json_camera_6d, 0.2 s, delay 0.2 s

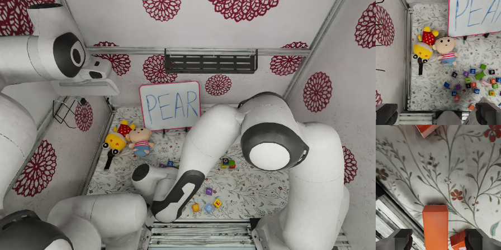R -99 369 792, 22 74 64, 59 -62 51, 51. L -315 -83 613, 0 64 77, 100 -1 1, 78. Camera 888, 0 -64 -77
{"right": {"position": [-0.099, 0.369, 0.792], "rotation": [-0.777, -0.260, 0.573, 0.588, -0.625, 0.514], "gripper": 0.051}, "left": {"position": [-0.315, -0.083, 0.613], "rotation": [-0.018, -0.769, 0.639, 1.000, -0.012, 0.014], "gripper": 0.078}}

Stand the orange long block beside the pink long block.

{"right": {"position": [-0.101, 0.374, 0.798], "rotation": [-0.784, -0.274, 0.557, 0.585, -0.625, 0.517], "gripper": 0.053}, "left": {"position": [-0.315, -0.083, 0.613], "rotation": [-0.018, -0.769, 0.639, 1.000, -0.011, 0.014], "gripper": 0.078}}
